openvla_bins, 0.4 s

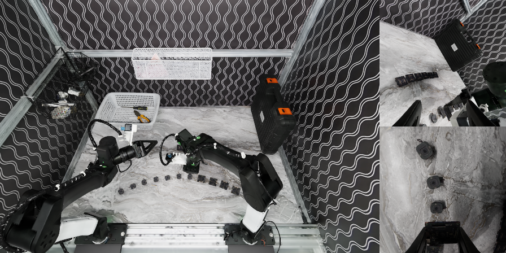R -2 195 849, -17 55 82, 13 -81 57, 37. L -164 72 798, 82 -33 46, 46 -8 -88, 56. Camera 879, 0 -63 -78

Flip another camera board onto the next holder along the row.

127 133 136 124 143 112 86 125 128 130 130 123 128 158
